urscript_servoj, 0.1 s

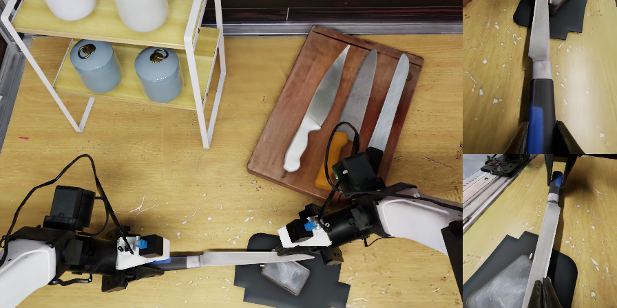R joints 22 102 43 -20 -59 -80, 208 -61 43, -24 83 -50, 96 29 3, 0. L joints -6 75 25 -28 45 75, 181 167 36, 6 -72 -70, -100 -8 -1, 26. Camera -3 -5 855, 44 5 -90, 3 -100 -4
servoj([0.3875, 1.7791, 0.7542, -0.3493, -1.0352, -1.3921]) # right
rq_move(255) # right
servoj([-0.1068, 1.3172, 0.4343, -0.4807, 0.7830, 1.3159]) # left
rq_move(179) # left

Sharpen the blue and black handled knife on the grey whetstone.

servoj([0.3905, 1.7757, 0.7546, -0.4180, -1.0071, -1.4509]) # right
servoj([-0.1098, 1.3107, 0.4294, -0.4746, 0.7828, 1.3265]) # left
rq_move(255) # left
